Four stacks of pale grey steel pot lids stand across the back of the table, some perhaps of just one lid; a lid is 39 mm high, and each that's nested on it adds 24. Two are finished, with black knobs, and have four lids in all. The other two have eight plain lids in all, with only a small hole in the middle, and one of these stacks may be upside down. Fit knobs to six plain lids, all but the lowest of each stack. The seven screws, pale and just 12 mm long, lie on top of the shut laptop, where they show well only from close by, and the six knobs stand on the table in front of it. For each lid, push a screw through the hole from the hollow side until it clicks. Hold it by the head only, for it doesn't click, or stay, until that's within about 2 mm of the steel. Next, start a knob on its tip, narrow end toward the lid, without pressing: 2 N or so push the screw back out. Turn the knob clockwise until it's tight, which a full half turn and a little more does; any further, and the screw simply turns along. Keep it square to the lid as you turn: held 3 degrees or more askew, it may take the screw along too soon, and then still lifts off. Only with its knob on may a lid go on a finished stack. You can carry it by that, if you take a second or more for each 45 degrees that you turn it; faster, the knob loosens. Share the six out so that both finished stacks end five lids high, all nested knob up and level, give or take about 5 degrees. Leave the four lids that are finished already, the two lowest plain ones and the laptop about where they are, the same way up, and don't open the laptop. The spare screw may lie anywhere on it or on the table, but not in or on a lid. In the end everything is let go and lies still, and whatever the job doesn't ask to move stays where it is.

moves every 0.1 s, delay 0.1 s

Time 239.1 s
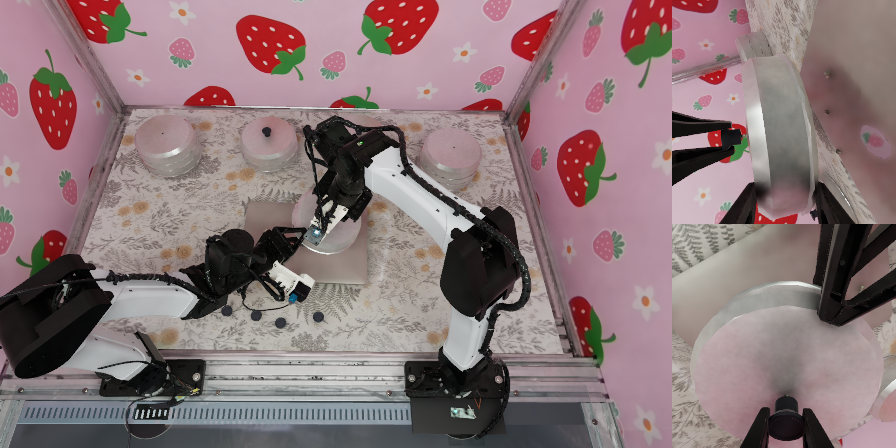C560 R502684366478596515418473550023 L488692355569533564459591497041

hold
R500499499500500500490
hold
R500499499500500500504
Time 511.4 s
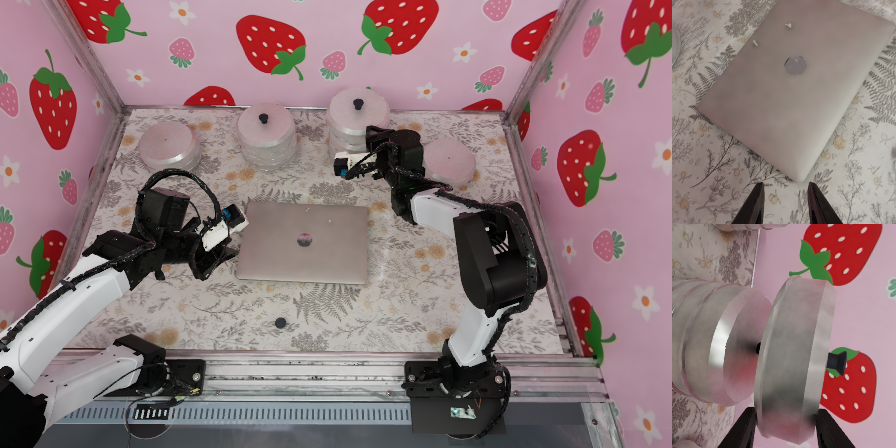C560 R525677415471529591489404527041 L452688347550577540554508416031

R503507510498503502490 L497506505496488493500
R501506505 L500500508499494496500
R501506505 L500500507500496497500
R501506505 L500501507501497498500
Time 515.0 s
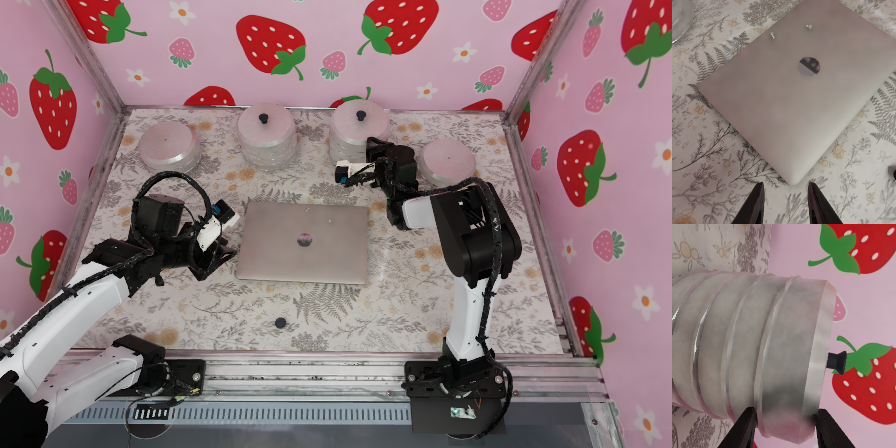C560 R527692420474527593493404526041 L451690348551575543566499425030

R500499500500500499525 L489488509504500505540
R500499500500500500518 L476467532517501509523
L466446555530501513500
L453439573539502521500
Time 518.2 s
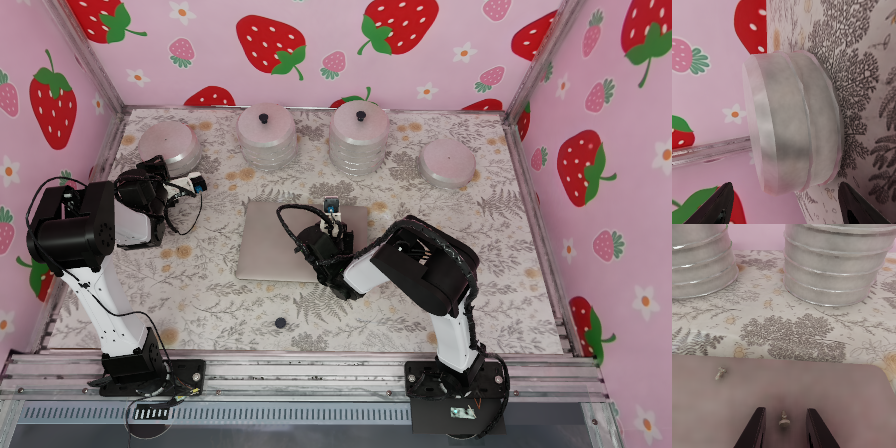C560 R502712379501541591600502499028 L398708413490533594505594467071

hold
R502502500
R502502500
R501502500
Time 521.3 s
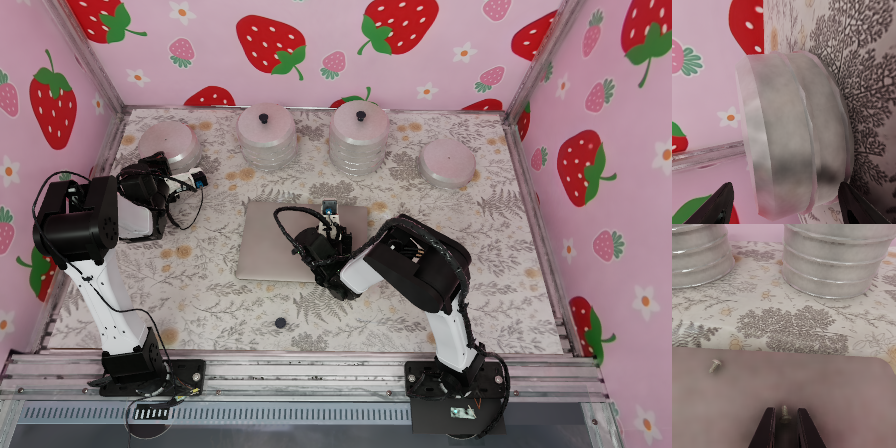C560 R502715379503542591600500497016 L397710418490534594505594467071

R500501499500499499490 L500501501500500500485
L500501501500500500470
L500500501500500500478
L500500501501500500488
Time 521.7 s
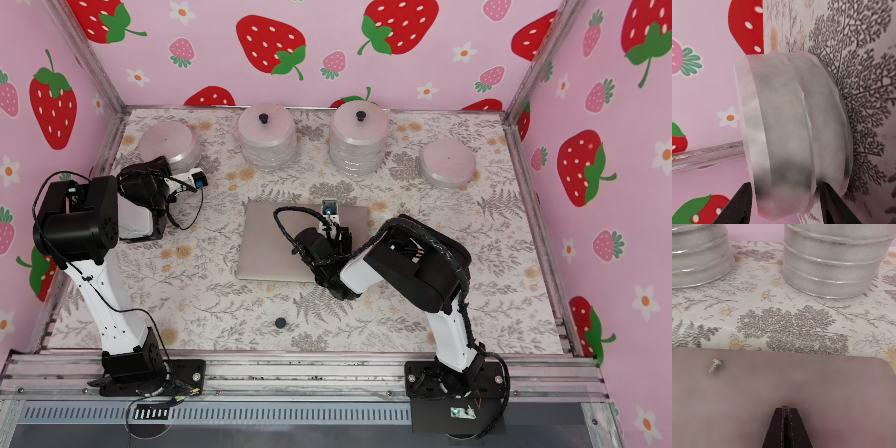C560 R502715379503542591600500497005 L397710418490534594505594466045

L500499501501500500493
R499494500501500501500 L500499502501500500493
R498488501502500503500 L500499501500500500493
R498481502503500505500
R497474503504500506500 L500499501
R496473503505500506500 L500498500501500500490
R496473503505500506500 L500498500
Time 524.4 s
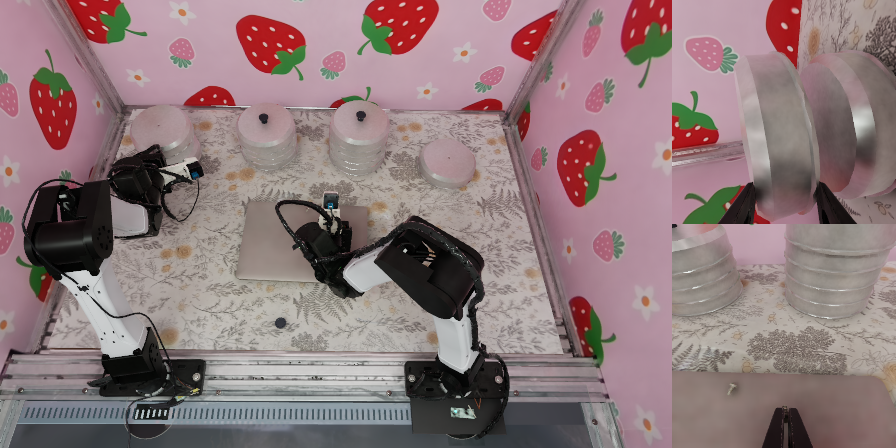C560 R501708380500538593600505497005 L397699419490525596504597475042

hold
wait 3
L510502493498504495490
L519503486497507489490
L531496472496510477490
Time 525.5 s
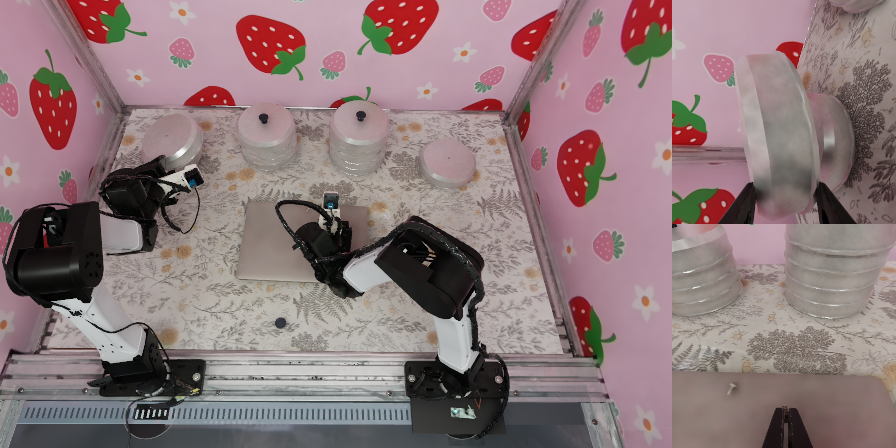C560 R501708380500538593600505497005 L408693405507527596532591472042

R497514489486489492500 L554494454485510449490
R496506484480483491500 L553498456481509449490
R496495481475478490500 L553499457479509450490
R495481480472475492500 L552500459476509451490
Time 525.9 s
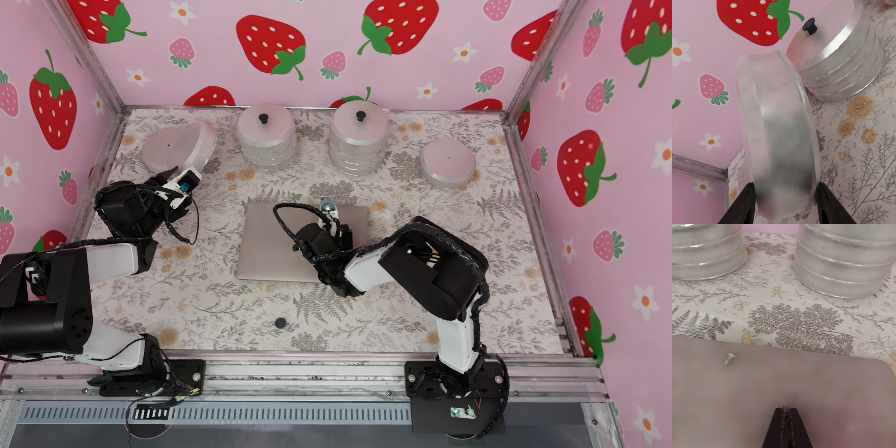C560 R502712377496550586600498506005 L422686391529526592566564461042

R493476479470472493500 L551501460474509452490
R491475475468469495500 L551502463471509454490
R492476470466467495500 L551502464469509455490
R492473465465465499500 L551502466467509457490
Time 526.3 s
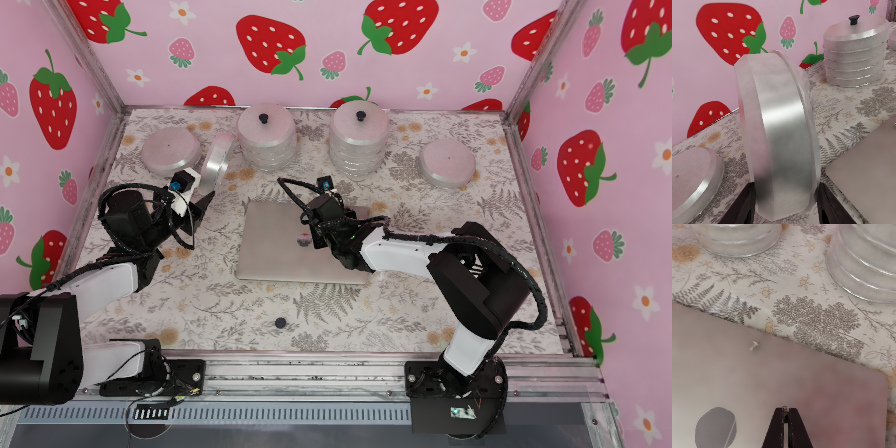C560 R500703375481570569596499528005 L437681379549525583581521446042

R491468462464464503500 L550502467465509459490
R491459463464464510500 L550500471465509461490
R490452464465464515500 L550497474465509462490
R487457472471468517500 L550496478464510464490
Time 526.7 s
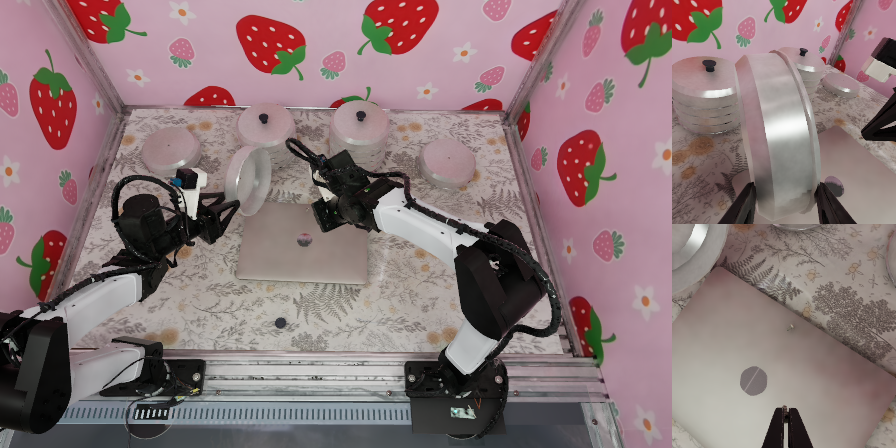C560 R498691372461584539584514552005 L453679370567524570574471439042

R485469477475470517500 L550494481463510466490
R478489487485477513500 L549495486463510469490
R473498499495484511500 L548493491464509472490
R472508502499490507500 L537495497470505478490
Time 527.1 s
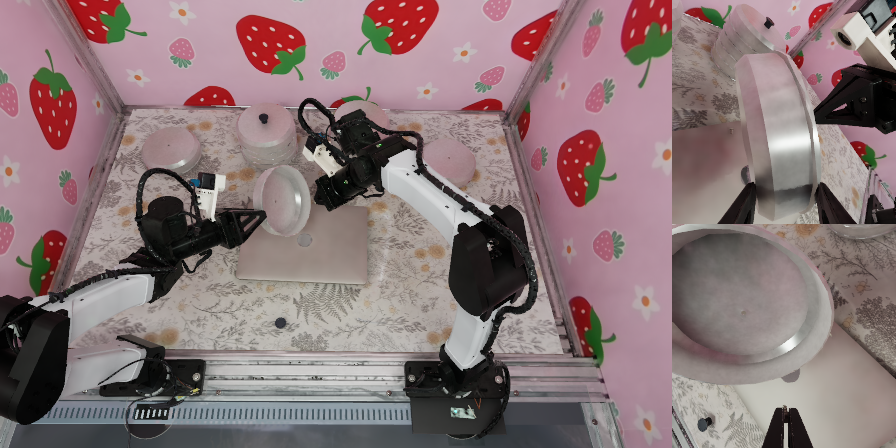C560 R494683373445582515568534565005 L468680363581525553552429453042

R472512505502495505500 L526499502475502485490
R476510499500495504500 L514499504485500491490
R481507494497496503500 L508496505492500495490
R490504494496498502500 L505494504498500497490
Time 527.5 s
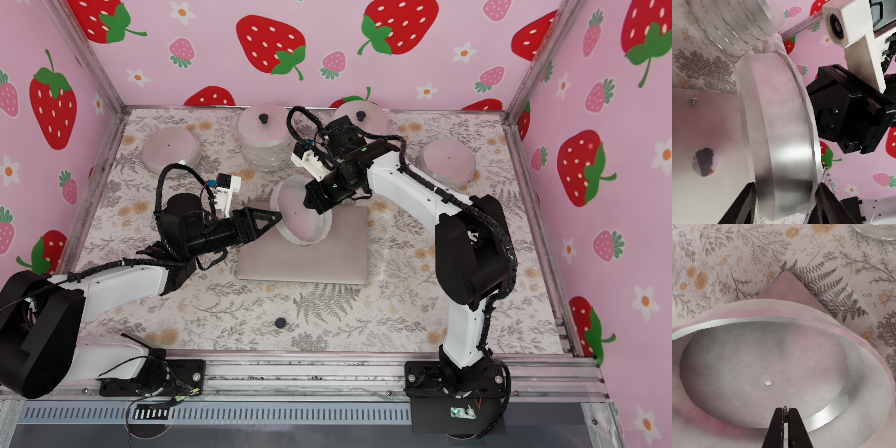C560 R488689374443581512564535568005 L475682361586525545540413472042

R493501495496499502500 L505494504
R494497495497499503500 L505494504
R494496495498499503500 L505495503
R494495495498498503500 L504496503
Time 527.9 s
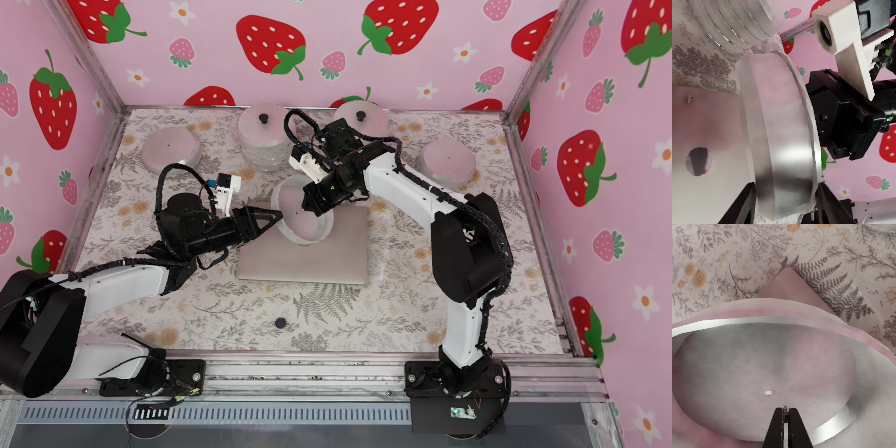C560 R488690374443582511564536568005 L475681362586524545538411474042

R495496495498498503500 L502498503
R495496495497498503500
R496496496498499502500
R497497497
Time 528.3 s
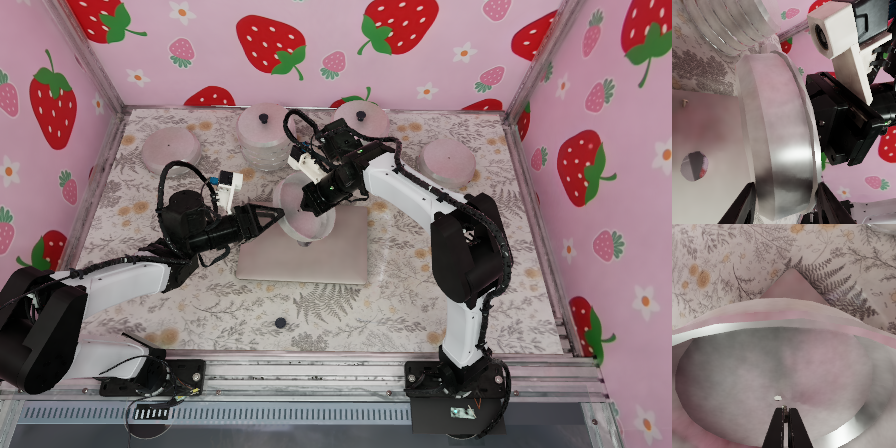C560 R487690373442581510563537568005 L476680362586524545538411474042

R498497498
R499498499
hold
hold
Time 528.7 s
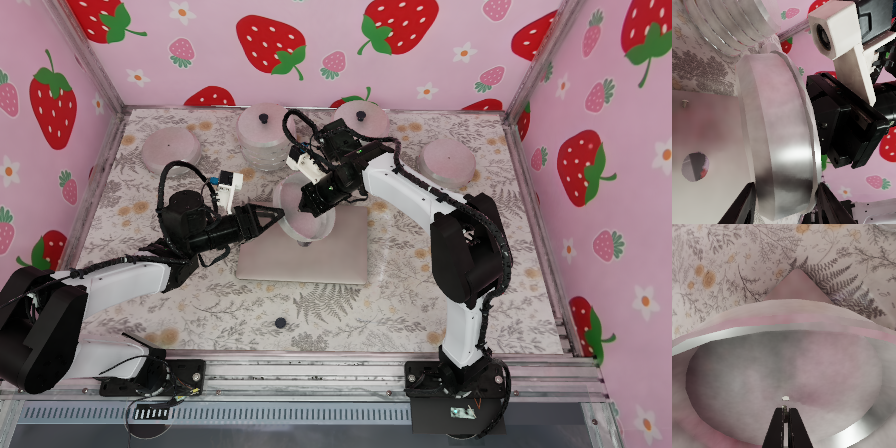C560 R486690372441580508562539568005 L476680362586524545538412473042

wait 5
R500500501
R500501502
R499501502
R499503502
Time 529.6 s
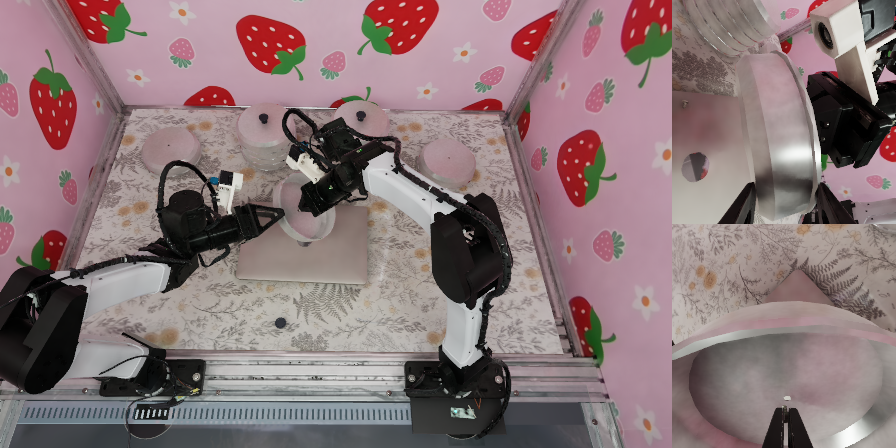C560 R486689373441580508562539568005 L476680363586524545539412473042

R499504501
R499505501499500499500
R499505501
R499505501
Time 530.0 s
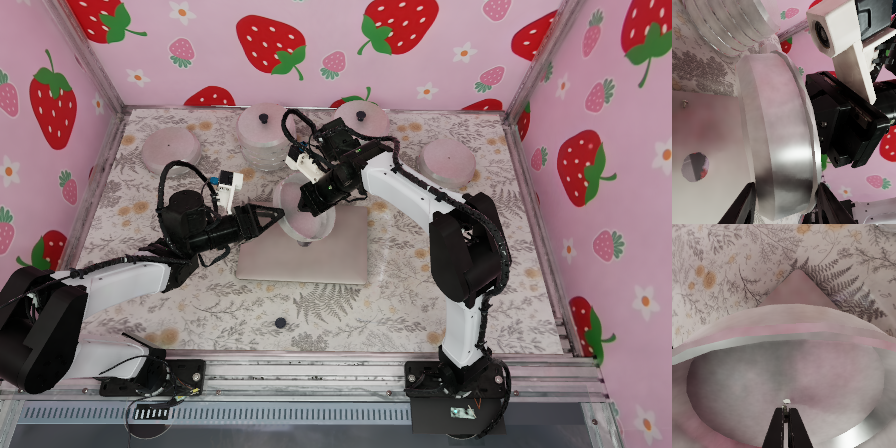C560 R486690373441580508562539568005 L476680362586524545538412473042

R499505501
R499504501
R500503501
R500502501
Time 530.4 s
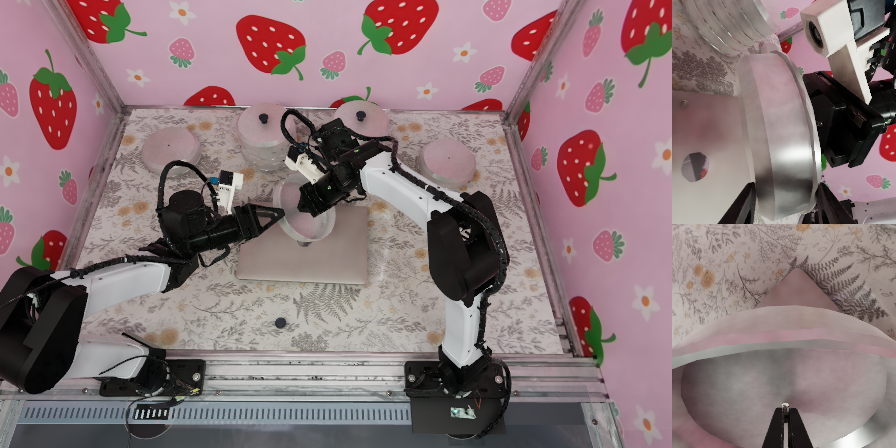C560 R485691373441581508562539568005 L476680362586524545538412473042

R500502501
R500502501
R500502501
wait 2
R499502501
R498504501499500500500
R496505501
R494506501499499499500
R493505501 L500498500
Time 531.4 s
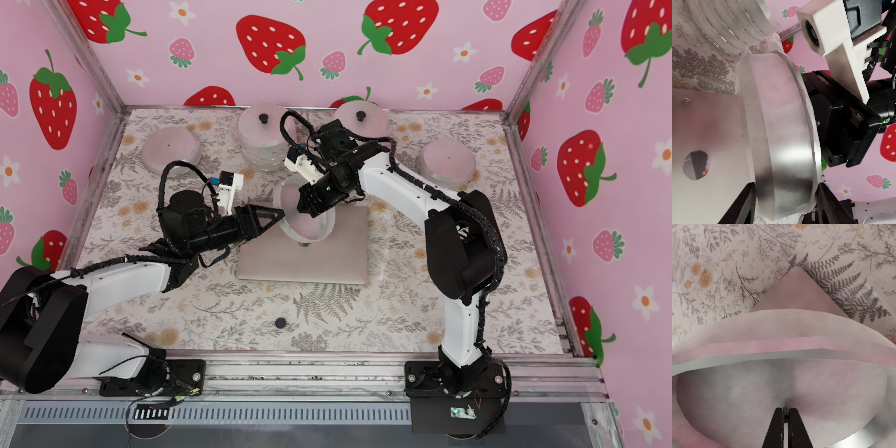C560 R485692373442581507563539567005 L476681362586525544539412474042

R493505501499498501500 L501496500
R496504500499498502500 L501496499
R497502500499498504500 L501495499
R497501500499498504500 L501495499
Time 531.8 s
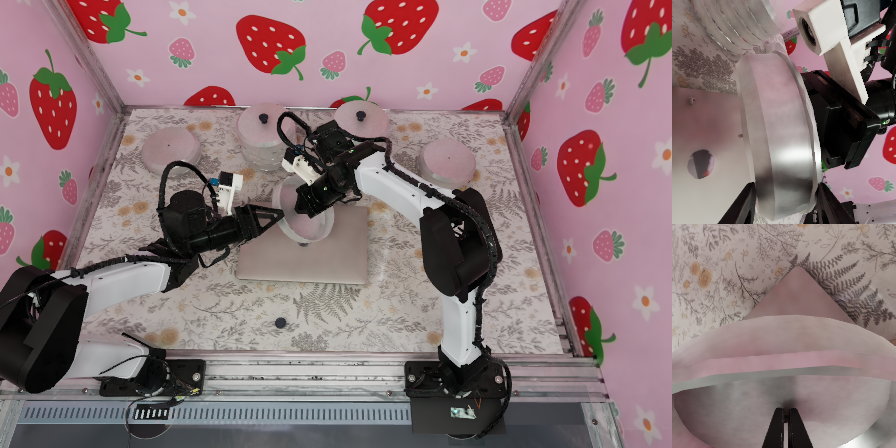C560 R484693373442581506562540568005 L476681363585526545540412475042

R497501500499498504500 L502495499
R497501499499498504500 L502495499
R498502499500498503500 L502495499
R498502499500498503500 L502496499
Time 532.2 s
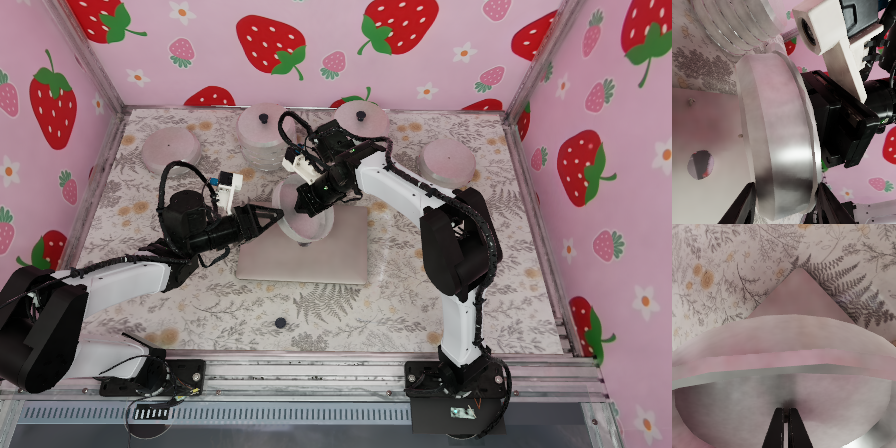C560 R484693374441580505561541567005 L476681363585526545540412475042

R498502499 L501496499
R498502499 L502496498
R498502498 L502496498
R499502498 L502496498
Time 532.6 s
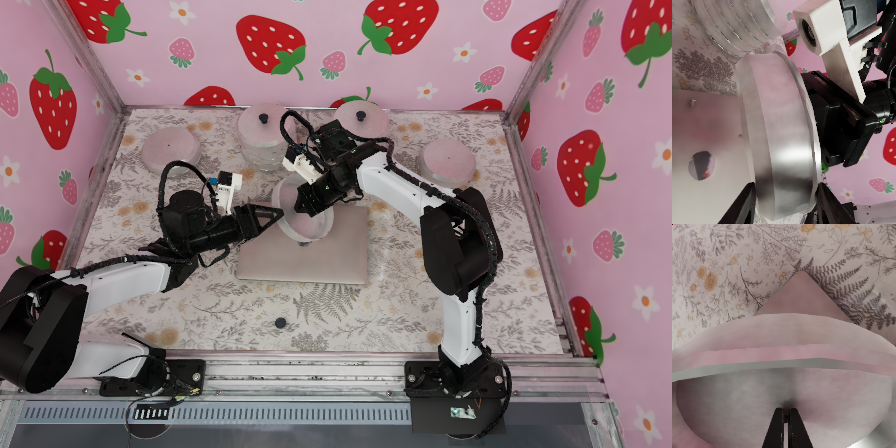C560 R483693374439579505560542568005 L476681363585526546540412475042

R499502498 L502496498
R499502498 L502496498
R499502498 L502496498
R499502498499500499514 L502496498
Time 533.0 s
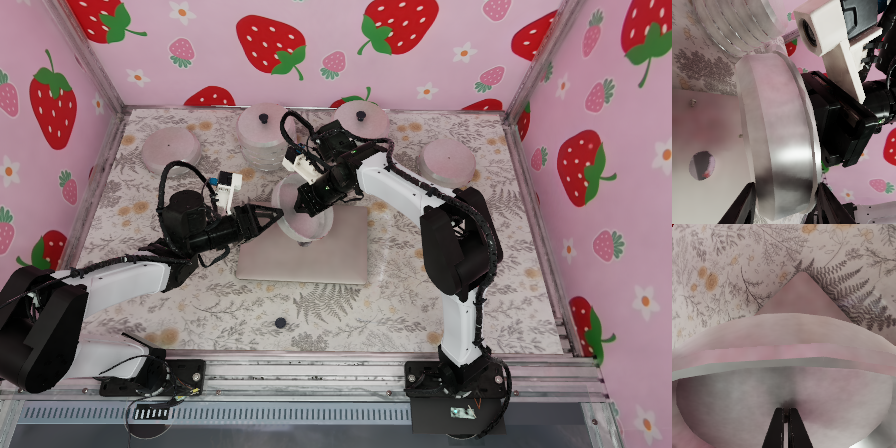C560 R483693374438579505560542568005 L476681363585526546540412475042

R499501498499500499514 L502496498
R500502498499500499509 L502496498
R499502496 L502497498
R499502496 L502496498
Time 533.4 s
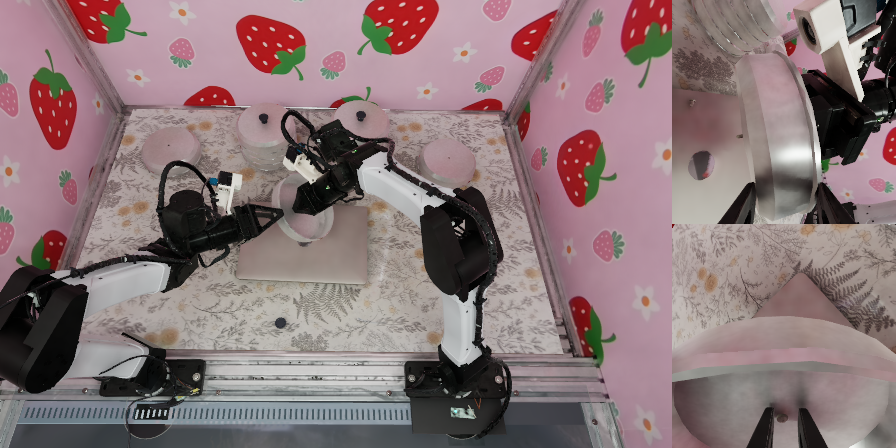C560 R483693374438578505560542568018 L476681363585526546540412475042

R499502496 L502497498
R499502496 L502497498
R500502495 L501497499
R501502494498500498500 L501497499
R503501492497499498500 L501497498
R506499490496499498500 L501497499
R509496487495499498500 L501497499
R516488485494499498500 L501497499
R523481483494499498500 L501497500
R535470482495499496500 L500497502
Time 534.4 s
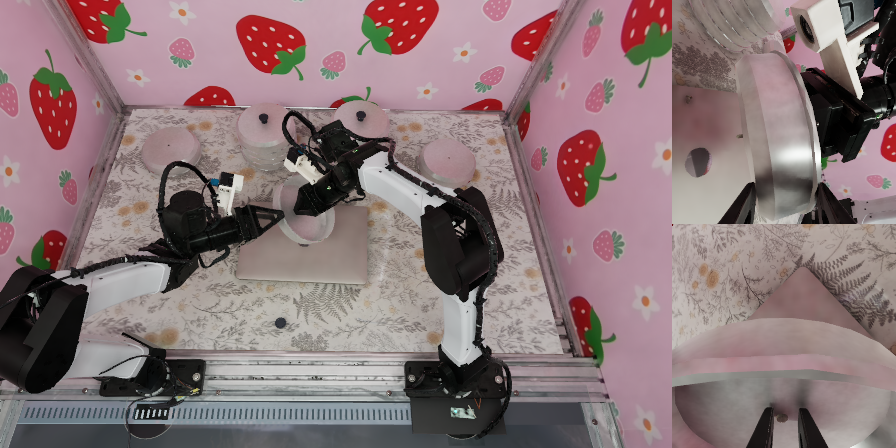C560 R485693373438579503559544567018 L476681362587525543539411474042

R544461482496499495500 L497498504
R549459472501494490529 L494504507499496502490
R551457464506488488529 L493513507495495504490
R544462448514475484516 L493523507491494506490
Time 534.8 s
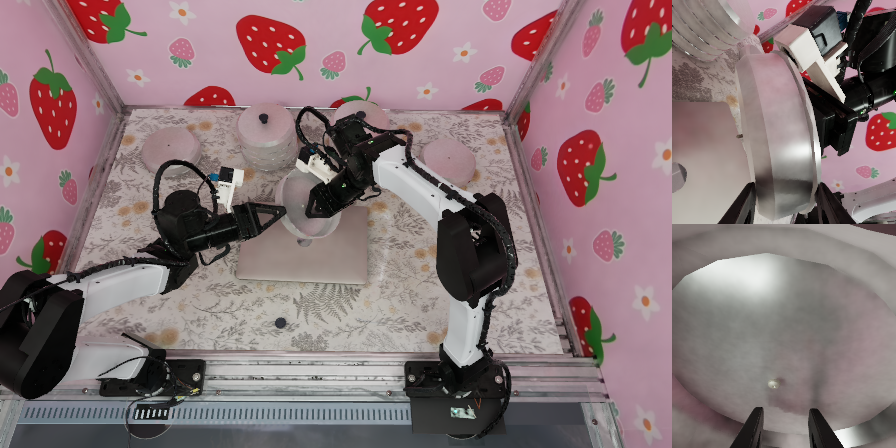C560 R493687367442581497558544568039 L478674361589516542532412464042

R539469437520464482500 L493526506490495506490
R525486432523455480500 L494526505490495506490
R516502432524450478500 L495524503490496506490
R503516443526449480500 L495519502492497504490
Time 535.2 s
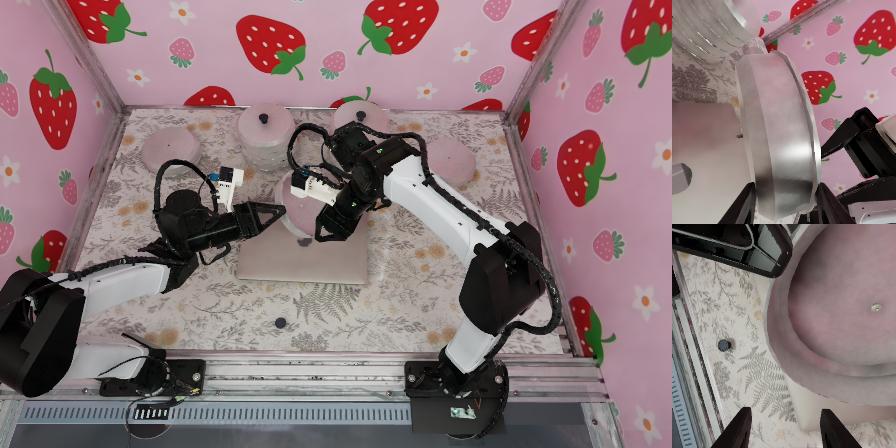C560 R497679348454589494532523592047 L478676362588519544535412467042

R495522454528449482500 L497512500494499503490
R486529462527449484500 L498507500497500502490
R477532469527450486500 L499503499
R469543476524452486500
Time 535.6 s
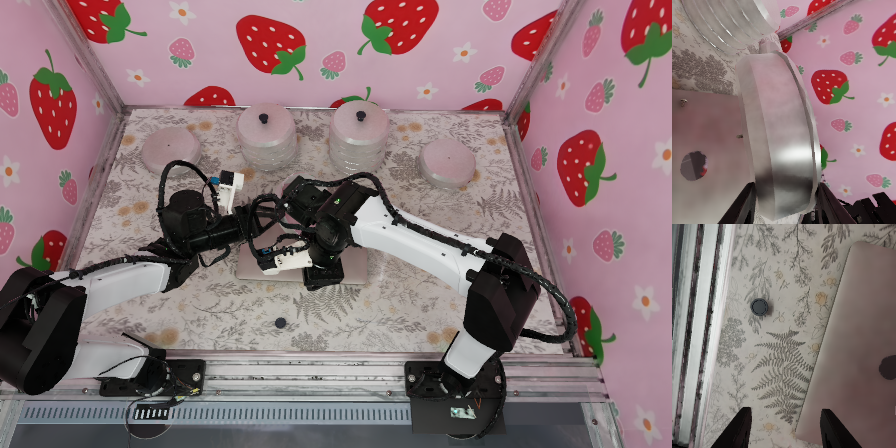C560 R490688327474596492476501597047 L477680362586525544539412473042

R465554481522453485500
R469553491518461487500 L501498500
R472545498515468491500 L501498500
R484524504510480495500 L501498500
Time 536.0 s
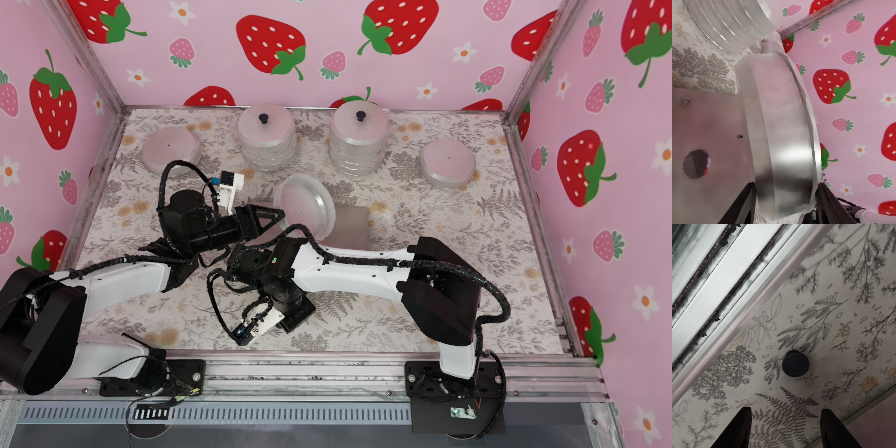C560 R478709315492600497432497573047 L476680362586525544539412473042

R494509506505488497500 L501498500
R501496508504495498500
R503491509503498498500
R504490510503500499500
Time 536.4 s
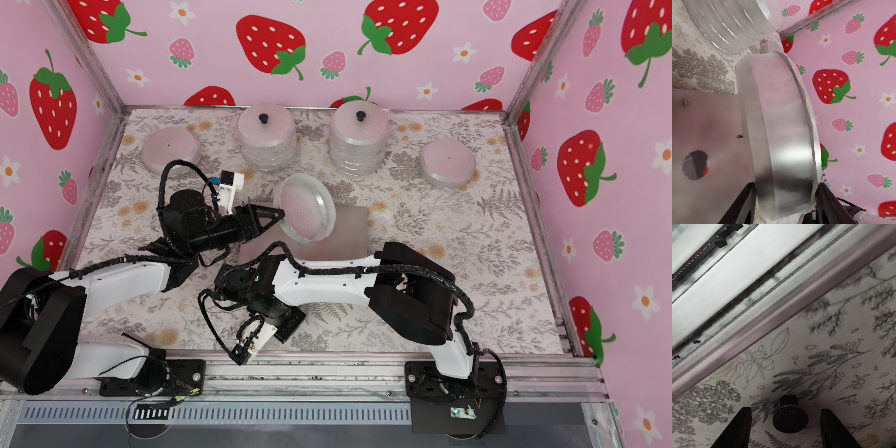C560 R474716313495600499422497562047 L477680362586525544539412473042

R505490510503501498500
R505491509503501498500
R506491509503501498500
R506492508503501498500
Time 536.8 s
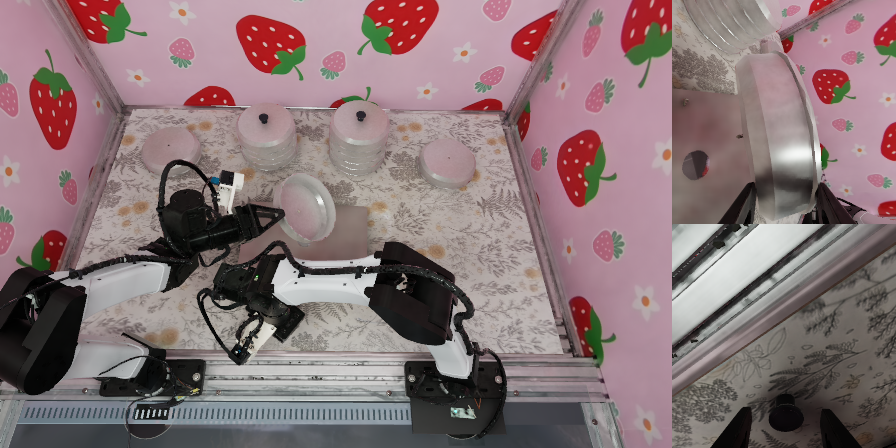C560 R473715314494600499421496561047 L477680362586525544539412473042

R506494506502501498500
R505494505
R503495503
R501496501
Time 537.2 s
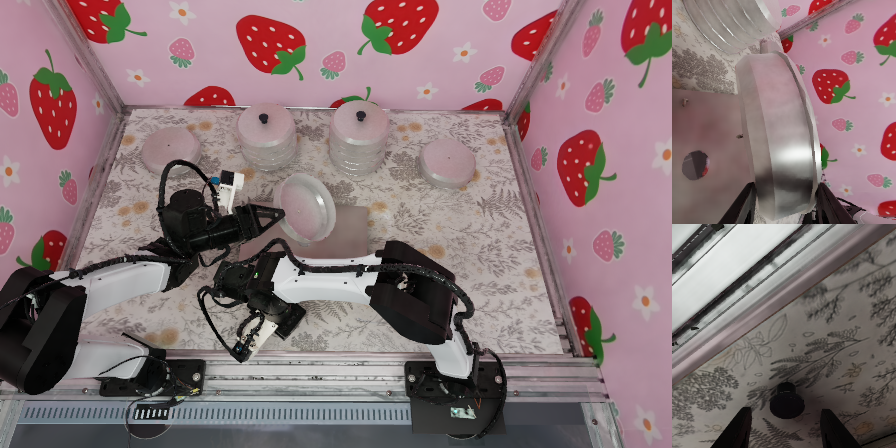C560 R475715315497600501421497562047 L477680362586525544539412473042

R499496500
R499496500
R499496500
R499497500
R499498500
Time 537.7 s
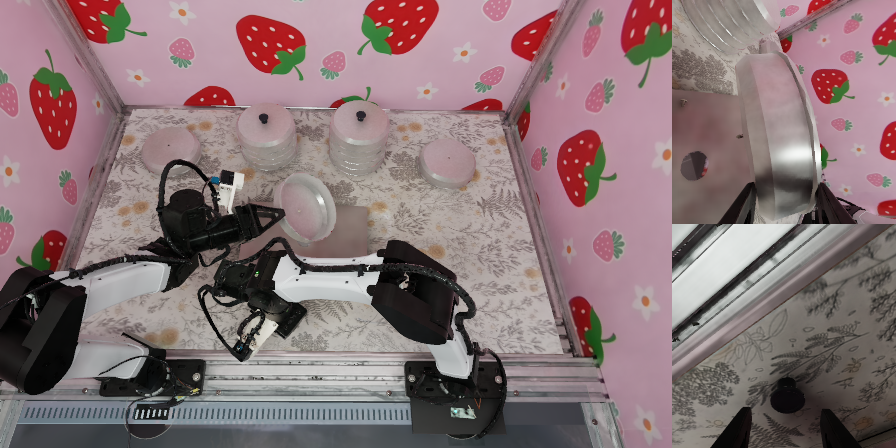C560 R475714315496600501421496562047 L477680362586524544539412473042

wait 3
R500505500500500499500
R500508501499500497500
R500513501499501496500
R500519502498501495500
R501522501498501494500
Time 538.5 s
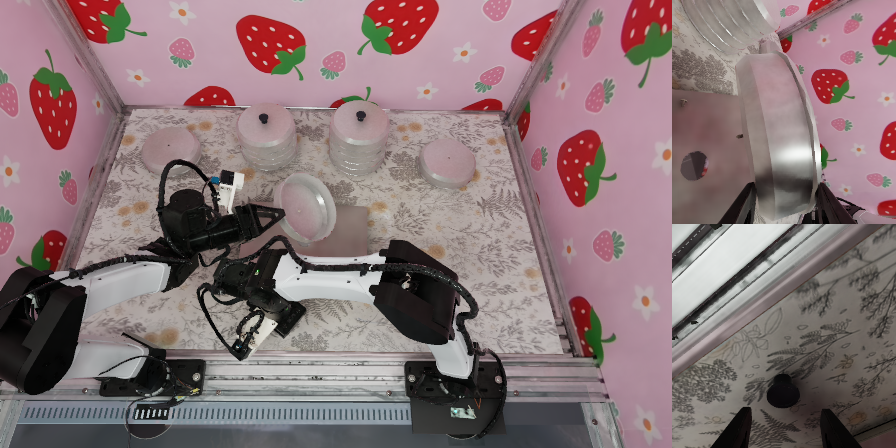C560 R475713316496600502422496562047 L477680362586524544539412473042

R502522500498500494500
R501516499499500496500
R501512499499500497500
R500511499
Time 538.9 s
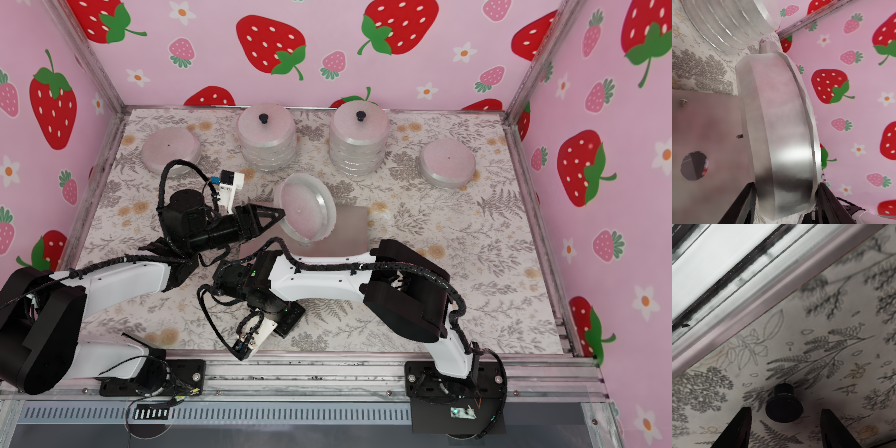C560 R475716316499600501422499562047 L477680362586524544539412473042

R500511499
R500511499
R500511499
R501509499
R500506499
